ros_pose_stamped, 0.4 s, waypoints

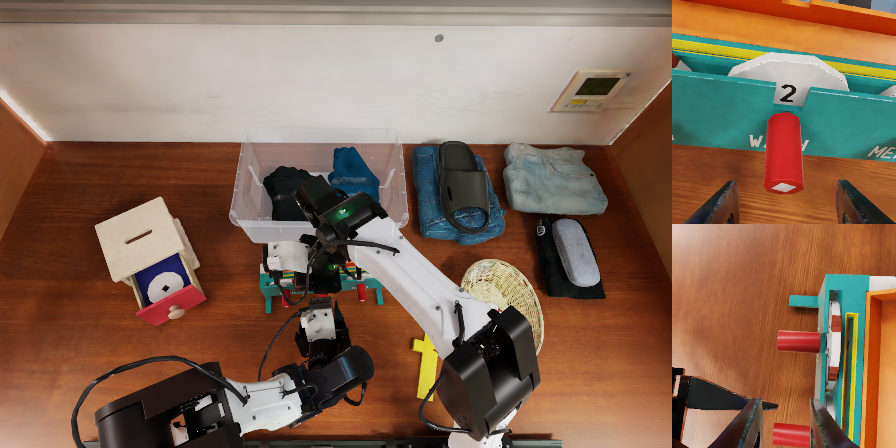R 289 47 161, -13 45 -89, 99 14 -7, 20. L 267 1 62, 91 -1 -41, 8 -98 18, 45. Camera 60 -15 820, 47 -1 -88, 0 -100 1
right_pose: {position: {x: 0.2886, y: 0.0466, z: 0.1611}, orientation: {x: -0.642, y: -0.728, z: -0.129, w: 0.202}}
right_gripper: {position: 0.0201}
left_pose: {position: {x: 0.2670, y: 0.0005, z: 0.0624}, orientation: {x: 0.836, y: 0.083, z: 0.539, w: 0.057}}
left_gripper: {position: 0.0449}

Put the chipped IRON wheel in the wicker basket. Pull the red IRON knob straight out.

right_pose: {position: {x: 0.3117, y: 0.0813, z: 0.1320}, orientation: {x: -0.665, y: -0.719, z: -0.134, w: 0.151}}
right_gripper: {position: 0.0197}
left_pose: {position: {x: 0.2430, y: 0.0103, z: 0.0795}, orientation: {x: 0.828, y: 0.099, z: 0.548, w: 0.061}}
left_gripper: {position: 0.0461}
